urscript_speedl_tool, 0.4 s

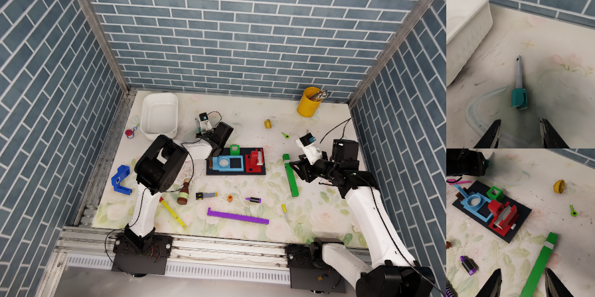R 279 724 377, -44 68 58, 82 4 57, 45. L -62 865 586, -29 58 76, 93 -1 36, 43. Camera 911, 2 86 51, 100 -2 0

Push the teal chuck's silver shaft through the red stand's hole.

speedl(in_tool([-0.020, 0.023, -0.030, 0.03, 0.11, -0.06]), a=5) # right
rq_move(130) # right
speedl(in_tool([0.000, 0.000, -0.001, 0.00, 0.01, 0.00]), a=5) # left
rq_move(137) # left
